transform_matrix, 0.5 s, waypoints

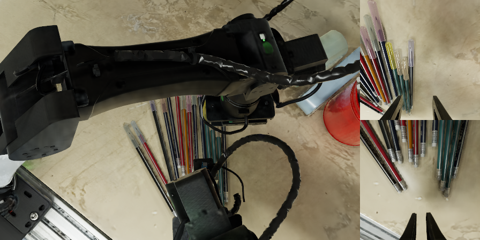R 158 -29 53, 6 10 -99, 65 -76 -4, 15. L 342 40 76, -3 -8 -100, 64 -76 4, 39. Camera 150 14 756, 19 14 -97, 61 -79 0
right matrix: 0.760 0.647 0.063 0.158 0.640 -0.761 0.103 -0.029 0.115 -0.038 -0.993 0.053; gripper: 0.015
left matrix: 0.764 0.645 -0.027 0.342 0.641 -0.763 -0.077 0.040 -0.071 0.042 -0.997 0.076; gripper: 0.039

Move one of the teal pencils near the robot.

right matrix: 0.759 0.650 0.048 0.156 0.646 -0.759 0.080 -0.034 0.088 -0.030 -0.996 0.049; gripper: 0.014
left matrix: 0.758 0.647 -0.075 0.332 0.646 -0.762 -0.050 0.045 -0.090 -0.011 -0.996 0.068; gripper: 0.038
